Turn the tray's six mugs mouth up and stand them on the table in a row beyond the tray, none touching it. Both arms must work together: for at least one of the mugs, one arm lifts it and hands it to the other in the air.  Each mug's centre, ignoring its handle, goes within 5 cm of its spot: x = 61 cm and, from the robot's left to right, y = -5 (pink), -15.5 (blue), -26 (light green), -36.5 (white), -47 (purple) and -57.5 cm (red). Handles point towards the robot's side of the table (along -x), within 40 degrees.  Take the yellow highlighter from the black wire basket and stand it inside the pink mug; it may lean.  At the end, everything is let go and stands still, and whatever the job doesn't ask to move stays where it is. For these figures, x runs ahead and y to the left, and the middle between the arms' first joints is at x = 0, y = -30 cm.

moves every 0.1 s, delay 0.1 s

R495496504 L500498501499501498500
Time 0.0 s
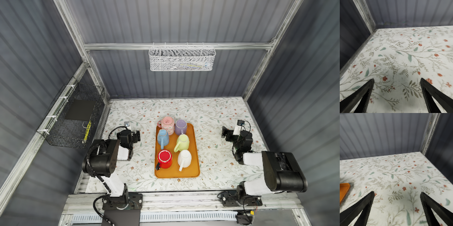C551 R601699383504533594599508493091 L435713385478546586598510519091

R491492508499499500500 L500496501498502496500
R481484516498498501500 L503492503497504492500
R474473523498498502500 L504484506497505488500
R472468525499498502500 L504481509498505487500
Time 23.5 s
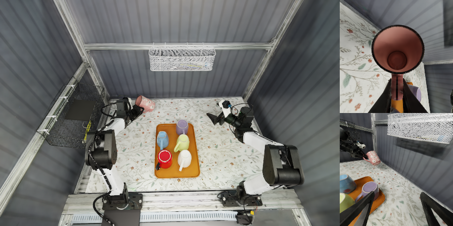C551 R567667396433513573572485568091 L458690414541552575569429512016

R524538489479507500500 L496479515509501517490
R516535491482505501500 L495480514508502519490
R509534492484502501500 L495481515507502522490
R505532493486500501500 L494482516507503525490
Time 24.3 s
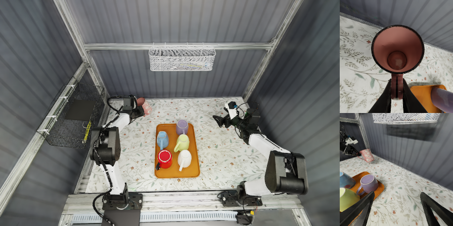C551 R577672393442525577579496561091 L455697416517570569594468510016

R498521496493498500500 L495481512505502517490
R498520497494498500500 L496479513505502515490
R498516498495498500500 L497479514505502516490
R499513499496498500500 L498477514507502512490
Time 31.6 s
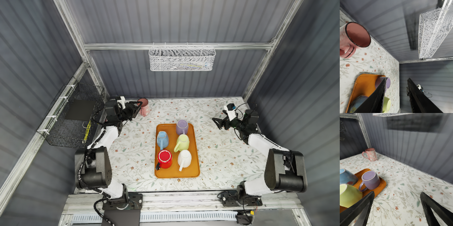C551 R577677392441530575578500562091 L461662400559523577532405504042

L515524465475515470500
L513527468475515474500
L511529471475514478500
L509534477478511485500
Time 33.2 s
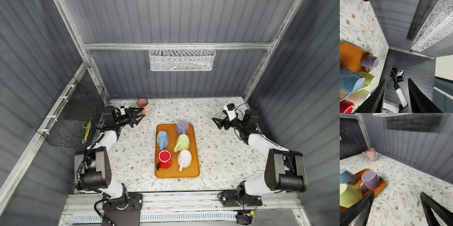C551 R577677392441530575578500562091 L466666389578516560501403526042

hold
L499498501
L499498501
L499497501
L500498501
L500498501
L500498501
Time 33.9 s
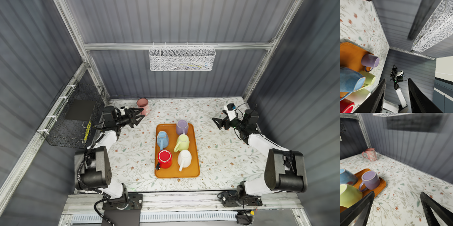C551 R577677392441530575578500562091 L466666389578517560501404527042

L500498501
L500498501
R493498503498500501500 L500498501
R486497506495500502500 L500498501
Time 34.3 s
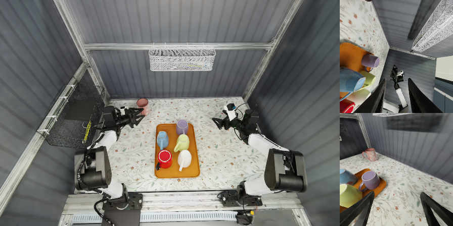C551 R577677392441530575578500562091 L466666389578517560501404526042

R473494509490501503500 L500498501
R463496510485501504500 L500498501
R461499509481502504500 L500498501
R462504506479504503500 L500498501
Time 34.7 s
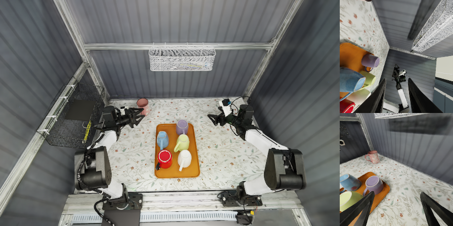C551 R567672396439532572577505564091 L466666389578517560501404526042

R462508503477505502500 L500498501
R461510501476506501500 L500498501
R473511500480506501500 L500498501
R474512498481506499500 L500498501
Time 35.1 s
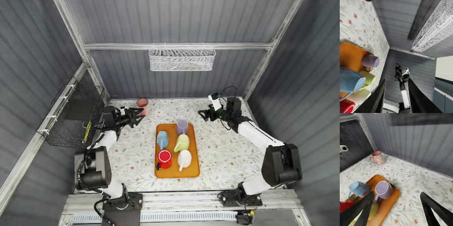C551 R553669398438543566577517562091 L466666389578517560501404526042

R471513495480506498500 L500498501
R461510494480506498500 L500498501
R470509494483505498500 L500498501
R473512491483506496500
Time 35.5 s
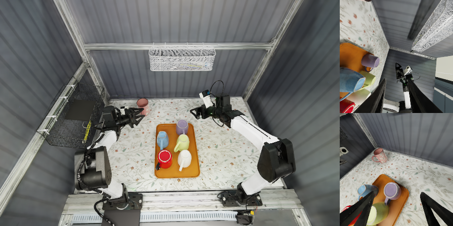C551 R539669397440554559579526556091 L466666389578517560501403526042

R473514490482507495500
R465513488482507494500
R471513488485505494500
R475516486485506493500
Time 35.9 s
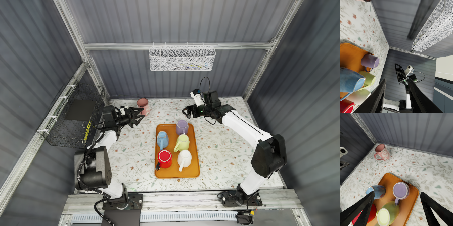C551 R530669395444562554581529551091 L466666389578517560501403526042

R475517484484507491500
R469517483484507490500
R475516483487505491500
R479520480487506489500
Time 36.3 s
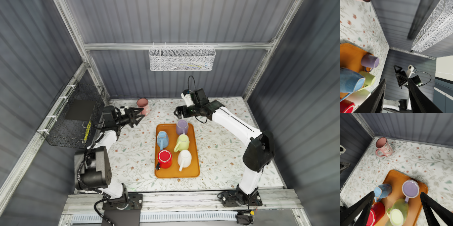C551 R518670391449572548584530545091 L466666389578517560501403526042

R480523479487508487500
R474523479487508486500
R481521480490506489500
R485526479490506487500
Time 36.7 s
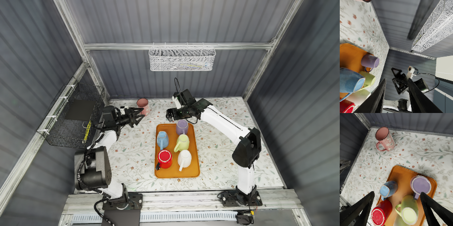C551 R507673386457580542588526540091 L466666389578517560501403526042

R487528479491507485500
R481527480492507484500
R487525481493505486500
R494528481494505486500
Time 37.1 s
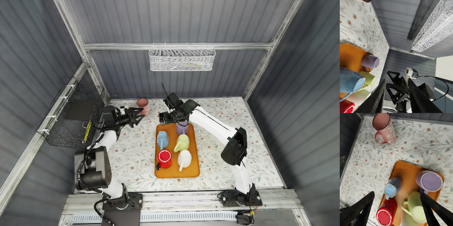C551 R499678381467586538591520535091 L466666389578517560501403526042

R500527486495505486500
R498525489497505487500
R497524489497504488500
R498523487497503489500
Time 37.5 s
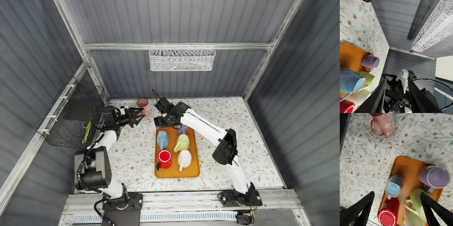C551 R495683377476590536594512532091 L466666389578517560501403526042

R500519489497503490500
R503517493498503491500
R503516494499503491500
R504518493498502491500
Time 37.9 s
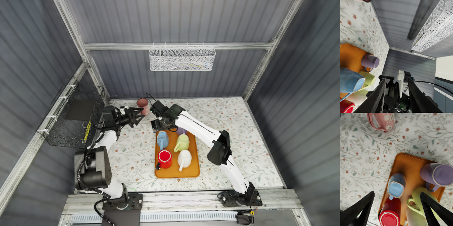C551 R493686375481592536595508531091 L466666389578517560501403526042

R502518492498502492500
R502517492498502492500
R504514494499501493500
R505511495499501494500
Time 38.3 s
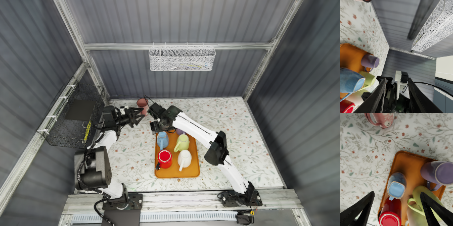C551 R492689374484592535595505530091 L466666389578517560501403526042

R507510496499501494500
R507510496499501494500
R506510496499501494500
R505510496499501495500
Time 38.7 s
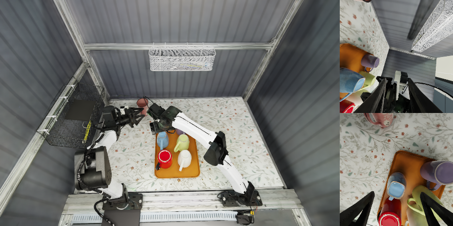C551 R492689374486593535596503529091 L466666389578517560501403526042

R503508497499500497500
R502504498
R502503499
R501502500
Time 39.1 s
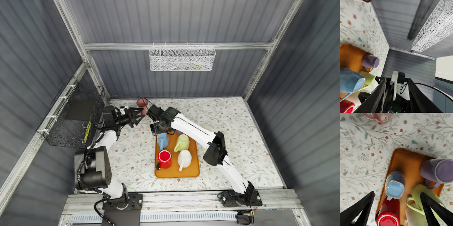C551 R493691373489593535596501529091 L466666389578517560501403526042

hold
R500498501
R500498501
R499497501
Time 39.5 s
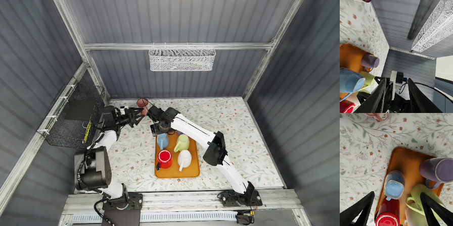C551 R493692373490594534596500529091 L466666389578517560501403526042

R499495502
R499495501
R499496501
R499496501
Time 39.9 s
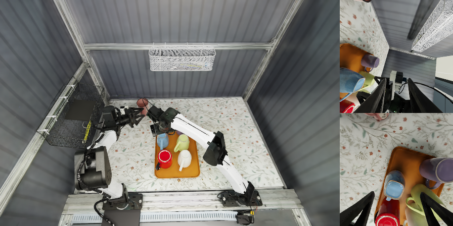C551 R493692373490593534596500529091 L466666389578517560501403526042

R500496500
R500496500
R500496500
R500499499 L501499499499501500508
R499502498 L502497497498502500508
R498510496 L505495493496505501500
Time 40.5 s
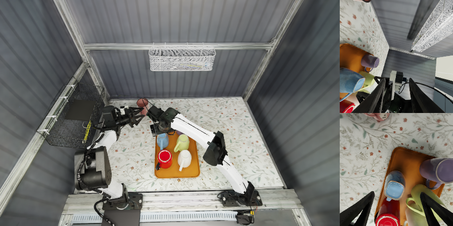C551 R493693373489593534596500529091 L466665390578517560501403526047

R497515493500499501500 L507494488493509502500
R495517494 L509494483492513502500
R491517496502498503500 L510495478491515501500
R489518500503498504500 L512501476489516499500
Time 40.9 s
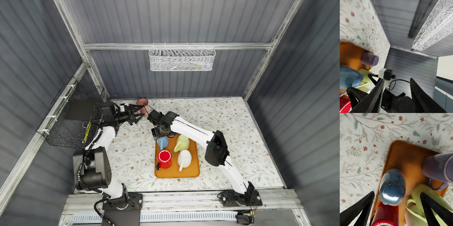C551 R494701371492594532595498530091 L467661389581521554506404528049

R490520502503499504500 L513505477488517498500
R491521503503499503500 L511509481489514497500
R491521504503499503500 L509511484490511496500
R491518504502499503500 L507512485491508496500
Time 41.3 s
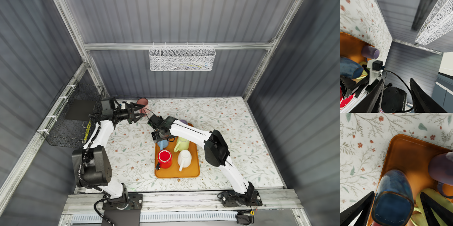C551 R493710371491594533595499530091 L469660386586524544510406533049

R493518504502499502500 L506508488493506496500
R495514503 L505505491495505497500
R497513501 L504504492497504497500
R498510500 L503503494497503498500
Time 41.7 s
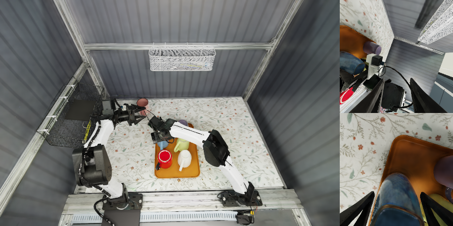C551 R492712372488593535595501530091 L470661384588525541509407536049

R499509499 L502502496498502498500
R500510499499499498460 L502502498
R501510499499499498460
R501510498499499498460
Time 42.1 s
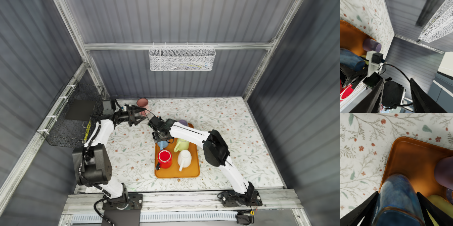C551 R491712373488593536595501530075 L470661383589524538509408538049

R500510498499499499460
R500509498499499499460
R500509498
R501509498
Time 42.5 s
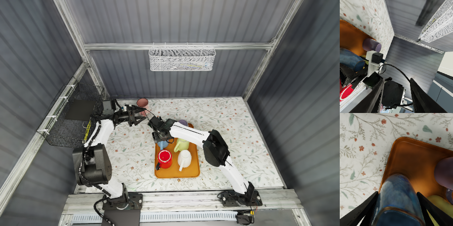C551 R491712373487593536595501531075 L470661383589524538508408538049

R501506498
R500503498498501499490
R500491500498503499490
R499478501499505499490
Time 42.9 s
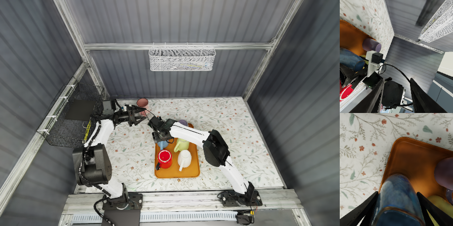C551 R491712373488593535595501531075 L470661383589524538508408538049

R499464501499507500490
R500450502500509501490
R501442503502511506490
R503442503503512510490 L500502499
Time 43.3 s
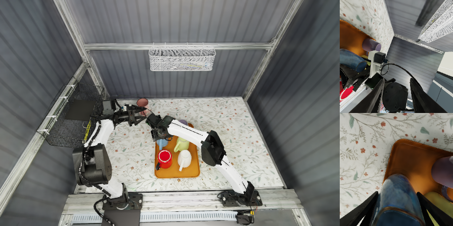C551 R490707374490594534596501527075 L470661383589524538508408538049

R507451504502514514490 L499502499
R507448507504515520490 L500502499
R503442512506516528490 L500502499
R496435520508516534490
